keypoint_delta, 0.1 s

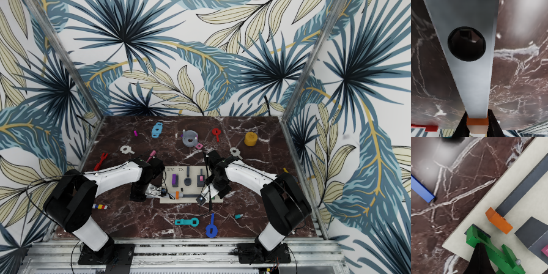R 46 842 343, -20 98 -2, -68 -12 72, 0. L -299 855 335, -38 93 0, 3 2 -100, 18. Camera 890, 1 79 62, 100 -1 0

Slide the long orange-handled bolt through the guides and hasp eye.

R495509501500500500500499500 L523501506500500527502498498
